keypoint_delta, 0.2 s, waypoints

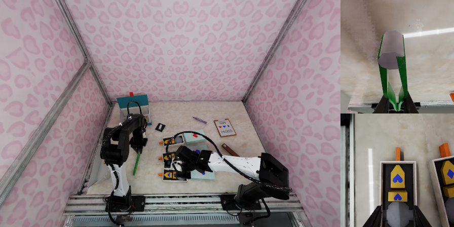R 31 816 252, -49 87 2, 4 0 100, 41. L -200 848 386, -4 93 -37, 99 0 -12, 19. Camera 893, 0 77 64, 100 0 0

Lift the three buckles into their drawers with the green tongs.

R500500500501500505500500496 L497422487494511537516511535
